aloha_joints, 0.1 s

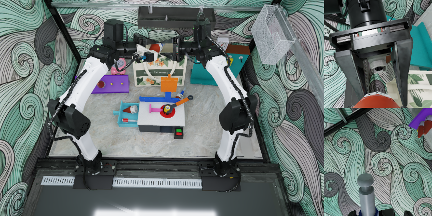R joints 20 109 113 -28 -50 100, 436 -16 389, 31 91 -26, -52 -7 -85, 46. L joints -23 100 109 -30 42 85, 404 18 416, 38 -88 -27, -41 10 -91, 45. Camera -194 -12 931, 51 0 -86, 1 -100 1
[-0.394, 1.741, 1.898, -0.532, 0.735, 1.487, 0.47, 0.343, 1.901, 1.969, -0.491, -0.869, 1.745, 0.48]

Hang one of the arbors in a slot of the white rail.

[-0.394, 1.741, 1.898, -0.532, 0.735, 1.487, 0.00, 0.368, 1.927, 2.004, -0.454, -0.840, 1.766, 0.48]
